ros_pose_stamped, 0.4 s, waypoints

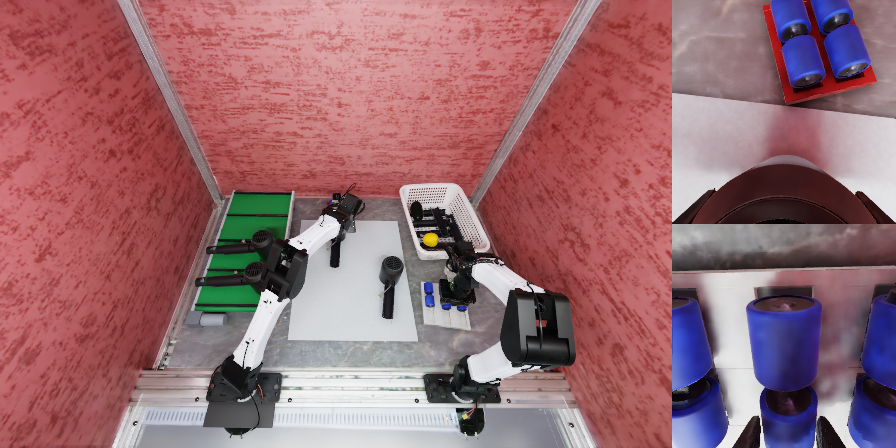R 244 -319 38, -1 1 -100, -13 -99 -1, 28. L 546 49 62, 61 9 -79, 12 -99 -2, 73. Camera -119 57 893, 63 0 -78, 0 -100 1
right_pose: {position: {x: 0.2438, y: -0.3192, z: 0.0382}, orientation: {x: -0.998, y: 0.066, z: 0.006, w: 0.004}}
right_gripper: {position: 0.0280}
left_pose: {position: {x: 0.5458, y: 0.0492, z: 0.0624}, orientation: {x: -0.943, y: -0.054, z: -0.326, w: 0.030}}
left_gripper: {position: 0.0731}

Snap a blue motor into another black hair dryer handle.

right_pose: {position: {x: 0.2482, y: -0.3198, z: 0.0833}, orientation: {x: -0.998, y: 0.065, z: -0.003, w: 0.004}}
right_gripper: {position: 0.0000}
left_pose: {position: {x: 0.5103, y: 0.0279, z: 0.1086}, orientation: {x: -0.956, y: 0.115, z: -0.266, w: 0.035}}
left_gripper: {position: 0.0322}
